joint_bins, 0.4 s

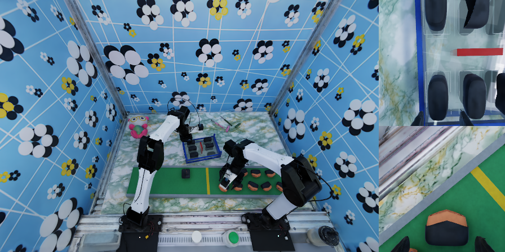R joints 30 94 60 -69 -28 -113, 163 -125 83, -39 32 -86, 65 76 -2, 66. L joints -22 133 121 -67 18 55, 436 64 91, 2 -34 -94, -98 -17 4, 38. Camera -112 64 893, 63 0 -77, -1 -100 -1

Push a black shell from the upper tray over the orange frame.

128 128 128 128 128 128 182 128 129 130 126 128 127 106
